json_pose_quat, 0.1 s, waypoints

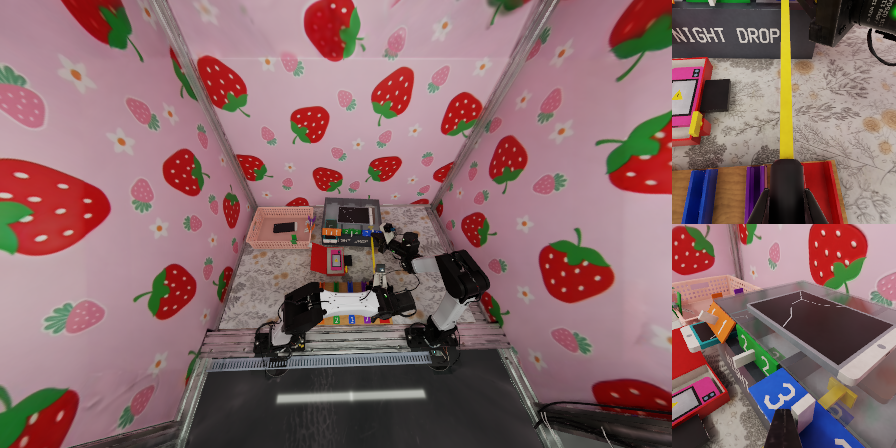R 419 -112 145, 67 73 -13, 73 -68 0, 0. L 189 -89 126, 78 -8 -62, -8 -100 2, 20. Camera -119 87 893, 63 -2 -77, -3 -100 0
{"right": {"position": [0.419, -0.112, 0.145], "rotation": [0.263, -0.690, -0.301, -0.603], "gripper": 0.000}, "left": {"position": [0.189, -0.089, 0.126], "rotation": [0.025, 0.898, -0.035, 0.437], "gripper": 0.020}}

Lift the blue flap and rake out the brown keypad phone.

{"right": {"position": [0.419, -0.113, 0.142], "rotation": [0.262, -0.699, -0.298, -0.595]}, "left": {"position": [0.234, -0.101, 0.129], "rotation": [0.020, 0.896, -0.035, 0.442], "gripper": 0.000}}
